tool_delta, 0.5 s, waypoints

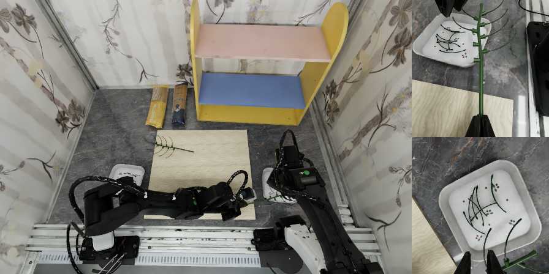R 248 800 307, 9 95 32, 85 10 -52, 16. L 116 835 243, 79 60 15, 18 2 -98, 4. Camera 894, -2 84 54, 100 3 0

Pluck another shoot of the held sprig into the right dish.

R479512525484480496501 L501500500500500500496
